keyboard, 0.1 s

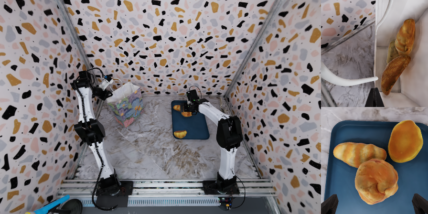R 229 786 643, -1 83 55, 100 0 1, 98. L -318 636 633, 43 73 53, 80 -4 -59, 2. Camera 896, 2 77 64, 100 -2 0

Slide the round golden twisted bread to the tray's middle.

R> a1 f8 w6 i1 q1 L> x2
